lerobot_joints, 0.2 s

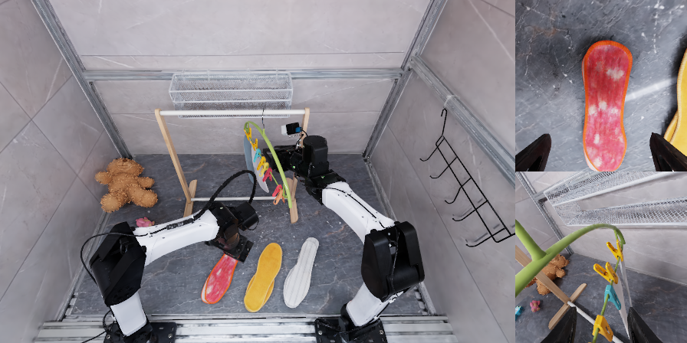R joints 18 95 73 7 -23 13, 472 -88 307, 73 64 -22, 57 -76 -32, 47. L joints -51 103 75 -59 -8 -24, 234 54 88, 14 4 -99, -44 -90 -10, 90. Camera -130 -33 895, 66 -1 -75, -2 -100 0
{"right_j1.pos": 18.4, "right_j2.pos": 94.9, "right_j3.pos": 73.3, "right_j4.pos": 7.3, "right_j5.pos": -23.1, "right_j6.pos": 13.1, "right_grip.pos": 52, "left_j1.pos": -50.9, "left_j2.pos": 102.9, "left_j3.pos": 75.1, "left_j4.pos": -59.0, "left_j5.pos": -8.2, "left_j6.pos": -23.9, "left_grip.pos": 99}

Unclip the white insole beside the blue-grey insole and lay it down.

{"right_j1.pos": 18.4, "right_j2.pos": 94.9, "right_j3.pos": 73.3, "right_j4.pos": 7.3, "right_j5.pos": -23.1, "right_j6.pos": 13.1, "right_grip.pos": 52, "left_j1.pos": -50.8, "left_j2.pos": 101.8, "left_j3.pos": 75.1, "left_j4.pos": -58.9, "left_j5.pos": -8.0, "left_j6.pos": -23.7, "left_grip.pos": 100}
